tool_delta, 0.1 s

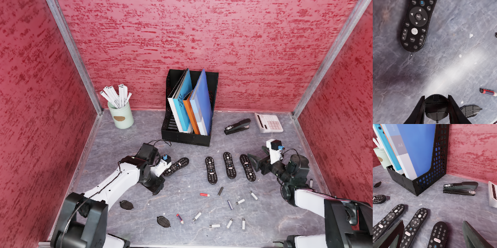R 317 756 483, -50 24 83, 86 7 50, 80. L -105 834 367, 28 95 14, 79 -14 -60, 33. Camera 910, 1 76 65, 100 -1 0

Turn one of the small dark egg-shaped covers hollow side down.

R504434512542508491491 L539527476481531523468
